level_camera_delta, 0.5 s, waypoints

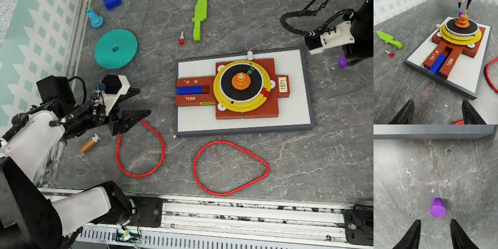R 269 655 378, 0 100 0, 0 0 100, 39. L -238 603 272, 78 47 42, 47 2 -88, 58. Camera 712, -19 93 32, 98 20 0

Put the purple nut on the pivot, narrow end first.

R498526504501492500501 L500500500500500500501
